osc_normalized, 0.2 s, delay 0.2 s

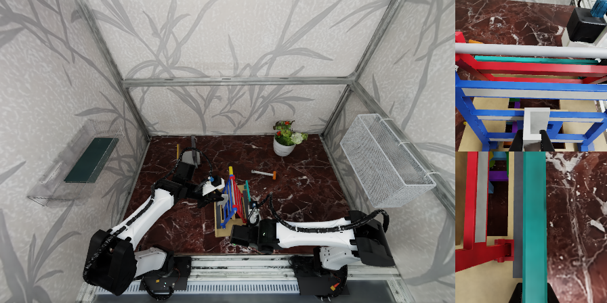R 125 -46 94, 49 4 -87, 8 -100 -1, 16. L 223 85 181, 5 -84 -54, -99 -9 4, 12. Camera -119 46 888, 64 1 -77, 0 -100 -1

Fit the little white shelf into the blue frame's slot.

[-0.004, 0.011, 0.005, 0.013, -0.002, -0.001, 0.84, 0.015, 0.002, -0.015, -0.016, 0.209, 0.058, 1.00]
